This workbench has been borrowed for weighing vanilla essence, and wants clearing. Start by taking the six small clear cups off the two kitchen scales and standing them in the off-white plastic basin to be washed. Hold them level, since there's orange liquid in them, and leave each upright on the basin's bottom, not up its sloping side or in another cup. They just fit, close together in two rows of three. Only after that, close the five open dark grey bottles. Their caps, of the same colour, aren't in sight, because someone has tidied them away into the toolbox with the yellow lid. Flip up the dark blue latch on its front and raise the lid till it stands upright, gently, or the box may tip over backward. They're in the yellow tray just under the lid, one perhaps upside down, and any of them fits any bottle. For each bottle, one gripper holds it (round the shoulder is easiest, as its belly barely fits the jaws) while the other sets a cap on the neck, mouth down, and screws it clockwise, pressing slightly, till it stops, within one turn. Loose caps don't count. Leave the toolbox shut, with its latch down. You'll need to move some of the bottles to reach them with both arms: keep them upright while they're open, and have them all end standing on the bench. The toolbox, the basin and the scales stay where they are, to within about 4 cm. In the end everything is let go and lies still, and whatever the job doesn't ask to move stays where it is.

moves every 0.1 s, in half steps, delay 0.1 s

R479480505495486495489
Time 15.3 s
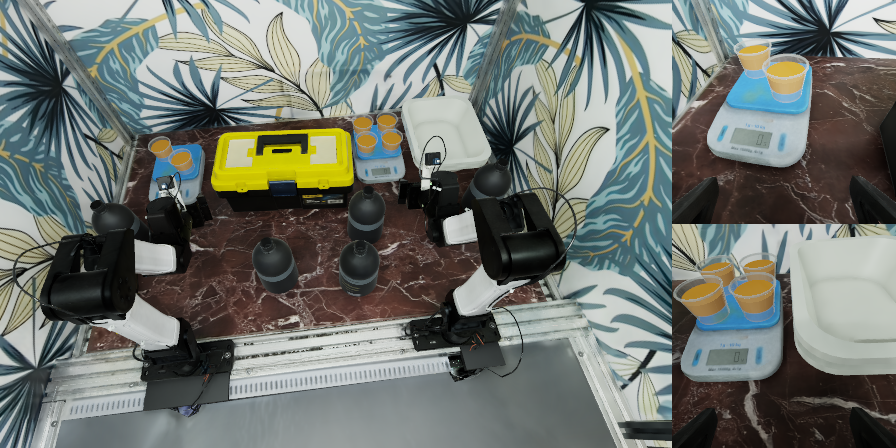C559 R551694401488542590599506510090 L392691386472538588596503529090

R458458511487474490489
R456450512489474491494
R443440521489464489500
R438460514480458485500
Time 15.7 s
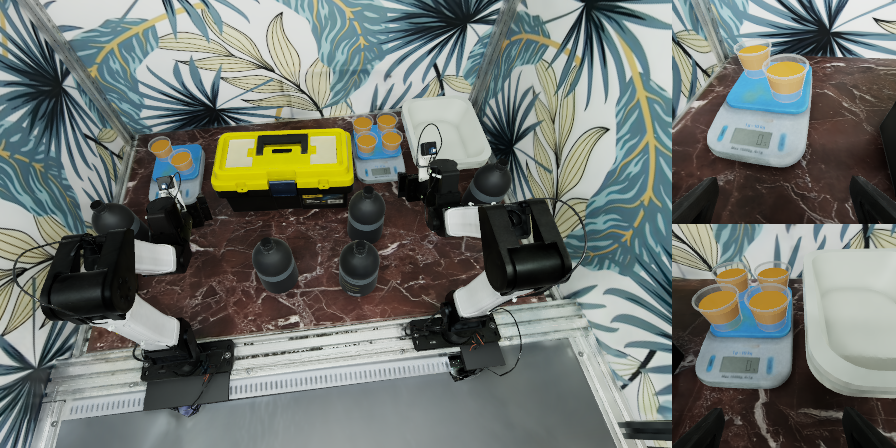C559 R547686405482544588598503519080 L392691386472538588596503529090

R432474525472452480500
R429478535472448480500
R433500538470450480500 L492490527490504497500
R440520530468454482500 L483482552480506495500
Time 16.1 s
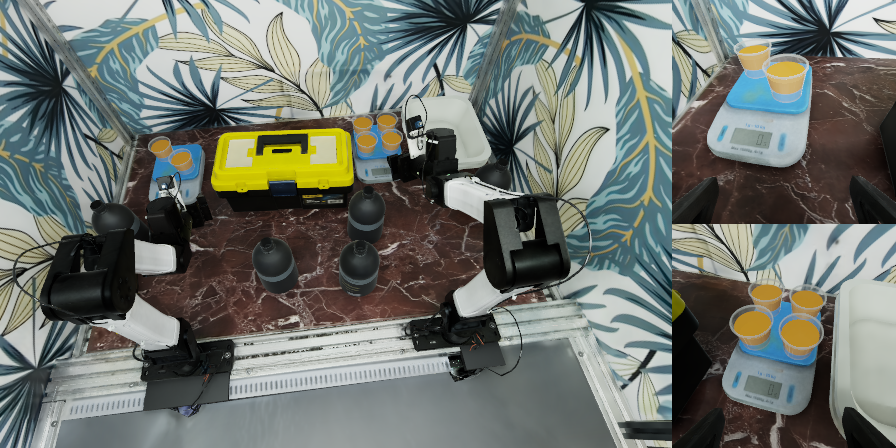C559 R539678414469553578592497539080 L392691386473539588596503528090

R447524521472458484500 L479472570477508493500
R448518526474460484500 L476478574469510492500
R449512534477460487500 L480506564457512490500
R451508534479462487500 L485526553453514490500
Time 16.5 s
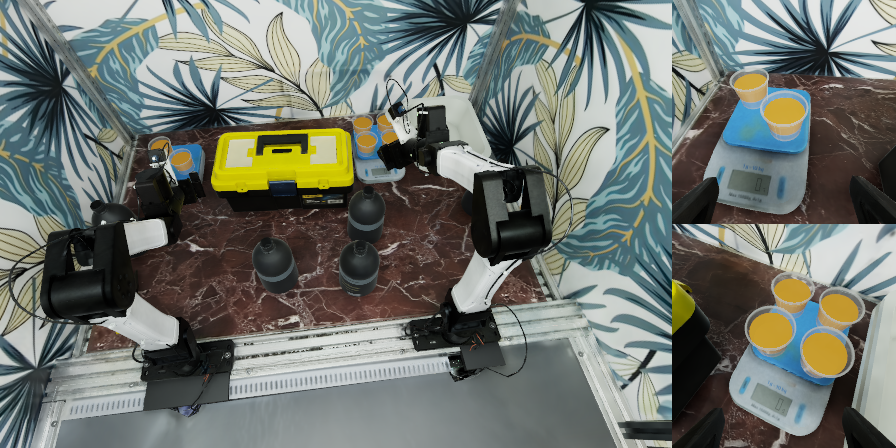C559 R532680422461565566584495555080 L388681401477544587597502525090

R451512532479460487500 L485524551453514490500
R452514528477460489500 L486520547453514490500
R454514526479462489500 L486514545455512490500
R465516507481470491500 L491518523465510491500
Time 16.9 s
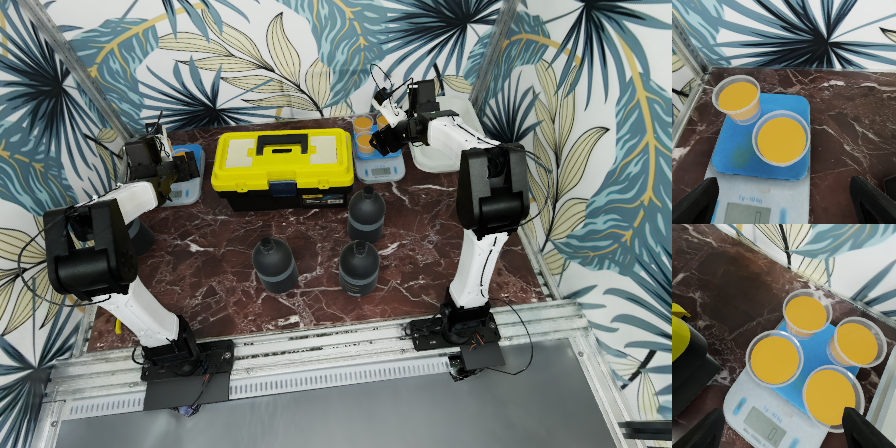C559 R528679431456570556575494566080 L385679412483556581598502520090

R468516496481474493500 L493524509467508492500
R470514496482476496500 L493526505469508494500
R469510504484478496500 L492518515472508494500
R471512502486480496500 L492508515476506495500
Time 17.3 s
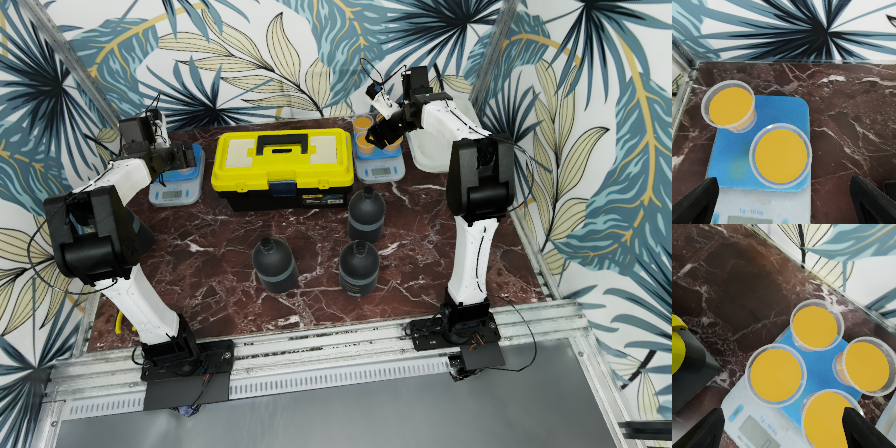C559 R524680435454575547567495574080 L384679418488567574599501516090

R474514495486482498500 L493508509480506495500
R477514493486484498500 L491510505480504495500
R477512493488484498500 L492512503482504496500
R476510497488484498500 L491512505484504496500
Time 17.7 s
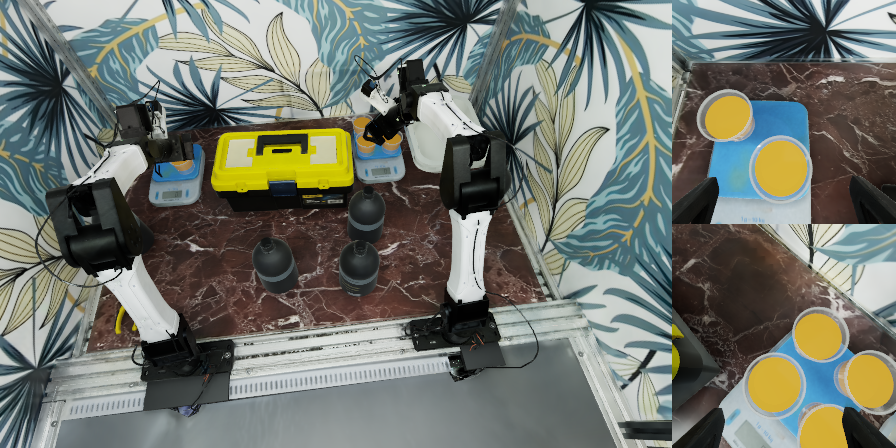C559 R523680438453578543563495577080 L383678421490571570599500514090

R476510495488486500500 L491510505484504496500
R479510493490488501500 L494510503486502498500
R481512487490490501500 L494510499488502498500
R484512486492490503500 L495510493490502499500
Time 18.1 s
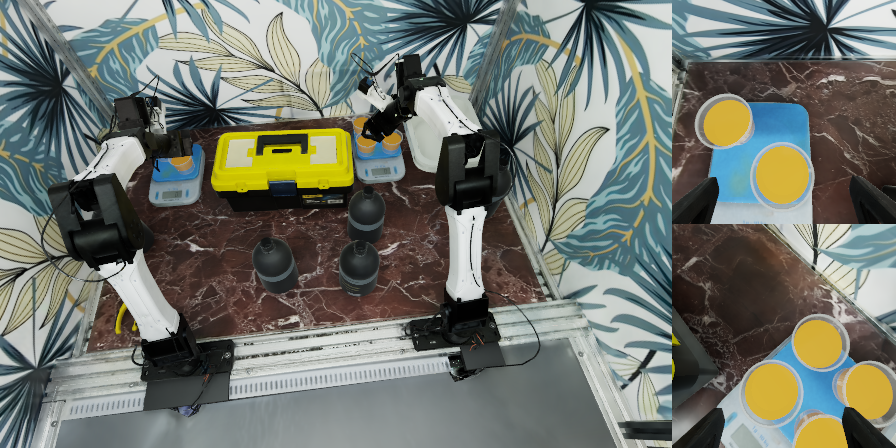C559 R522680439453579540561496579080 L382678423492573568599500513090

R483510488492492503500 L495510493492502499500
R483508490494492503500 L494508497494502499500
R483508490494494503500 L494508497
R485508490496494503500 L494506499
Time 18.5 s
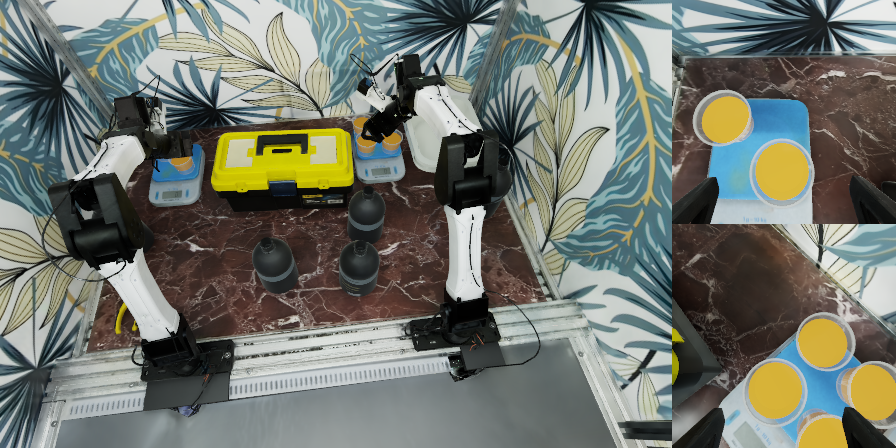C559 R521681438452579538559497581080 L382679423492575566599500512090

R491506493 L498504498
R496502497
hold
hold
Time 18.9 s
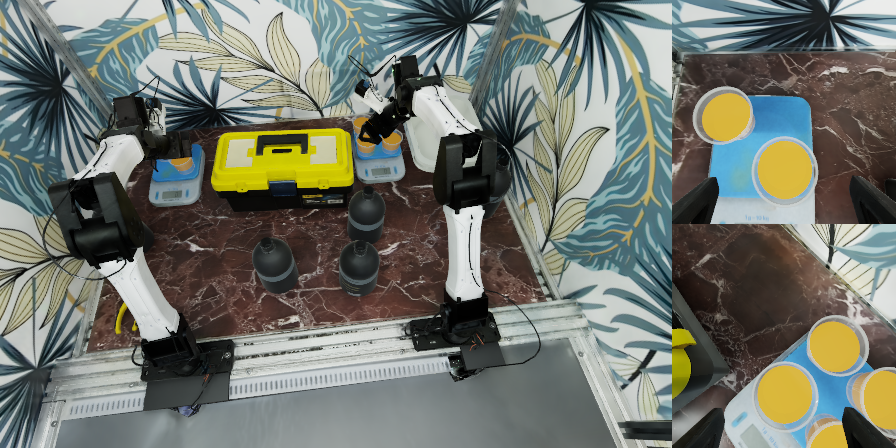C559 R520682437451579535557500582080 L382680422493576565599500512090

hold
R502496502
R502496502
R502498502
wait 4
R499518506 L501520508
R497534510500502498500 L502538512
R495548509 L502550516500498500500
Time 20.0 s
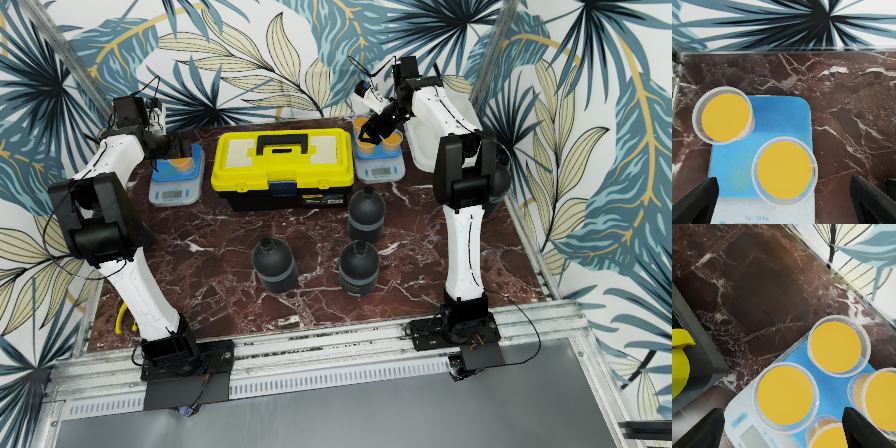C559 R519681438450579536557499582080 L382681423493575565599500512090

R495556505 L504552513
R496560503494502497500 L505548507
R494552503 L503542504
R494544501 L502540502
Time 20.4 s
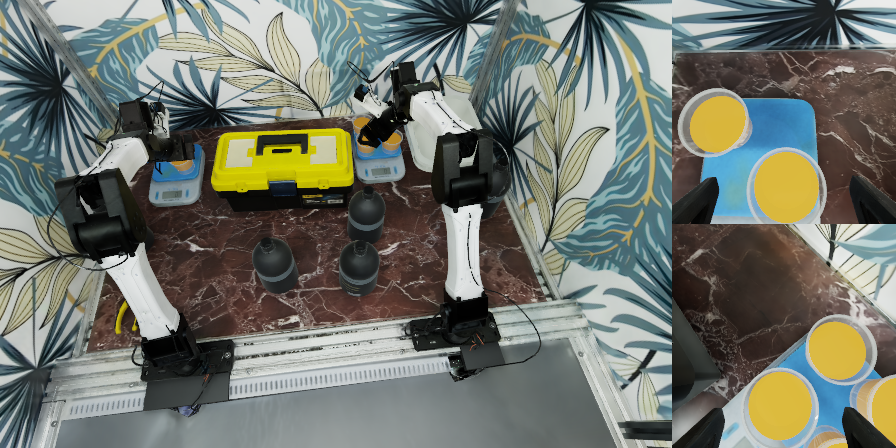C559 R519687439450579536557499582080 L381686425492575566599500512090

R494540499 L504540501
R494540499 L504542499
R494542499 L504540499
R494544497494504497500 L504540499
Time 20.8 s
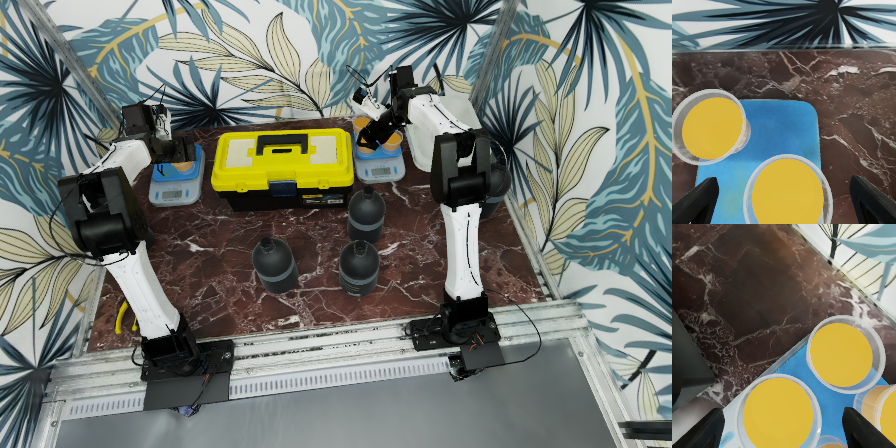C559 R518689440450578537557498582080 L381688427492575566599500512090

R497540496494504497500 L504536497
R499532496494504497500 L505530495
R501526496496502497500 L507526493
R501524496496502497500 L507524491
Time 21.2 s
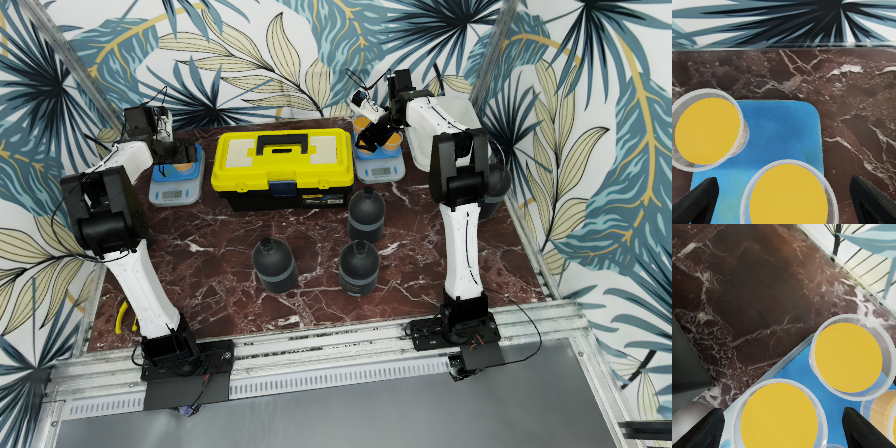C559 R517691440450578536557499582080 L381690427492574566599500512090

R501524496494502497500 L507524491
R501526494494502497500 L505524491
R501524494494502497500 L505520493
R501516494 L501512496
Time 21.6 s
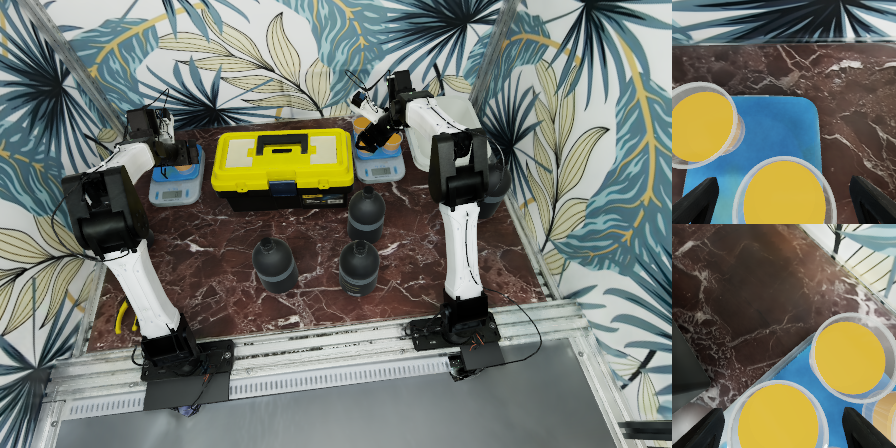C559 R517693440450579536557499582080 L382692427493575566599499512090

R500506498 L498506498
hold
hold
hold
